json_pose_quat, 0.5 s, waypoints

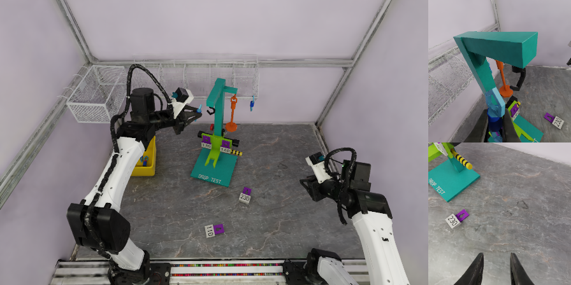R 259 -286 216, 66 29 -69, 40 -92 0, 30. L 422 106 396, 46 -86 -21, -88 -42 -21, 15. Camera -102 56 877, 63 -1 -77, -1 -100 1
{"right": {"position": [0.259, -0.286, 0.216], "rotation": [0.082, -0.900, -0.188, -0.384], "gripper": 0.030}, "left": {"position": [0.422, 0.106, 0.396], "rotation": [0.264, 0.620, -0.468, 0.572], "gripper": 0.015}}

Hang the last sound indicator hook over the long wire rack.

{"right": {"gripper": 0.031}, "left": {"position": [0.506, 0.140, 0.413], "rotation": [0.295, 0.621, -0.245, 0.683], "gripper": 0.000}}
